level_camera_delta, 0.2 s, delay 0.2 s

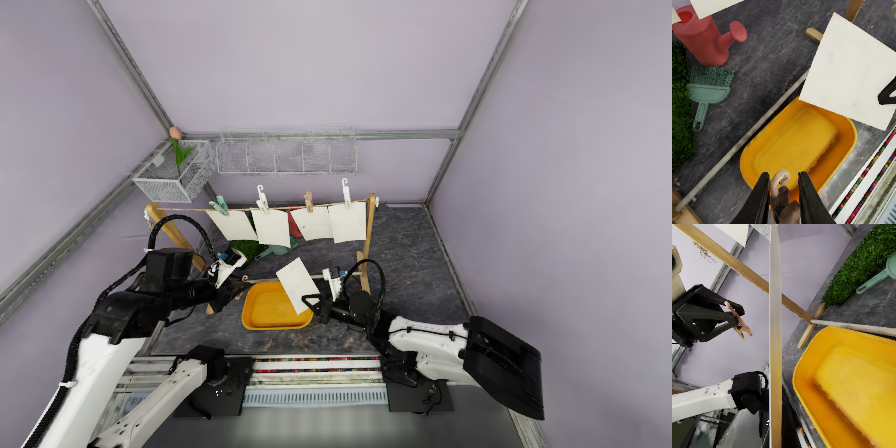R -92 603 208, -95 10 30, 25 81 53, 2. L -262 542 231, 51 71 48, 72 -4 -70, 20. Camera 792, 0 77 64, 100 0 0

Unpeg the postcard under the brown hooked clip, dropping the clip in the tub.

R609566493460503480498 L510624514480487521488
